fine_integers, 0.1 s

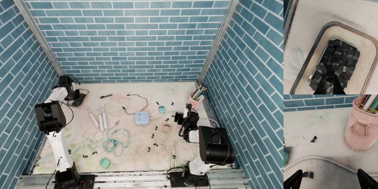R 377 -348 62, 88 -10 -47, -12 -99 -1, 92. L 548 430 57, 46 11 -88, 22 -98 -1, 14. Camera -133 -47 881, 65 -2 -76, -3 -100 0
37716,-34789,6232,26405,-1615,15952,9240,54826,42997,5737,-29713,-3270,-7518,1352

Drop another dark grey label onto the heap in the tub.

37717,-34789,6233,26395,-1620,15965,9240,54971,42813,6164,-29778,-3253,-7625,0
